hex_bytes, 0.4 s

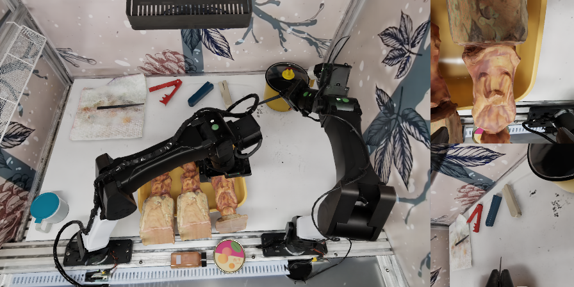R 216 622 540, -44 57 69, 67 72 -16, 1. L 35 699 298, 13 99 0, 99 -13 11, 86. Camera 883, 1 86 50, 100 -1 0

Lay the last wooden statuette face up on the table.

800800800800800800FFF8078018097FF8037FB101
